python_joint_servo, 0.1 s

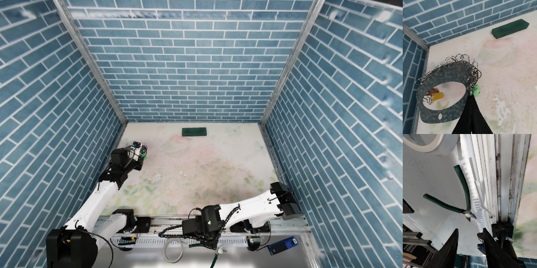R joints 100 79 58 -71 -11 25, -68 -99 112, -19 -6 -98, 95 -26 -17, 41. L joints 0 56 35 -16 4 16, 315 292 165, 80 -7 -60, -22 -96 -18, 1. Camera -131 -50 894, 65 -1 -76, -1 -100 1
right.servo_j([1.741, 1.383, 1.021, -1.231, -0.190, 0.428])
right.gripper.move(0.041)
left.servo_j([-0.006, 0.982, 0.615, -0.277, 0.063, 0.273])
left.gripper.move(0.001)

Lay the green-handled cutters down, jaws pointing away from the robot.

right.gripper.move(0.042)
left.gripper.move(0.000)
